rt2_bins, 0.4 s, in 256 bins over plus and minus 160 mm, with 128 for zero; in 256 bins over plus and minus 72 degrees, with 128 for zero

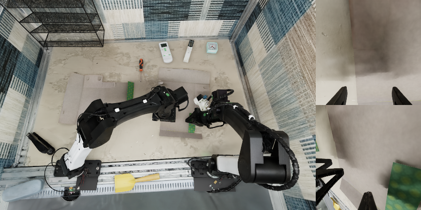R 220 -199 35, 7 65 -75, -9 -75 -66, 0. L 230 -85 29, -1 -6 -100, -8 -100 6, 58. Camera -11 -49 807, 37 0 -93, 1 -100 1

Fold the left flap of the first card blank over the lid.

0 128 128 128 128 128 128 255 128 128 128 128 128 128 94
